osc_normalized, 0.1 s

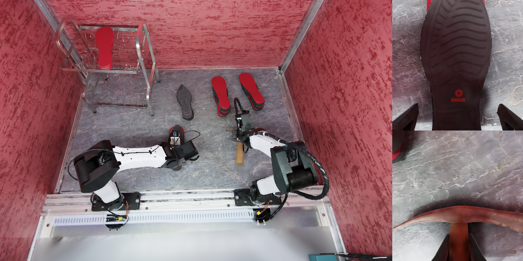R 302 -271 21, 48 -8 -87, -16 -99 0, 22. L 195 49 30, 43 0 -90, -3 -100 -1, 94. Camera -148 -24 955, 46 -2 -89, -4 -100 1

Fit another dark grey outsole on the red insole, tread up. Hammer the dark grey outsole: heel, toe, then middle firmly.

[0.000, 0.000, 0.000, 0.000, 0.000, 0.000, 0.94, 0.000, 0.000, 0.013, 0.000, 0.000, 0.000, -1.00]
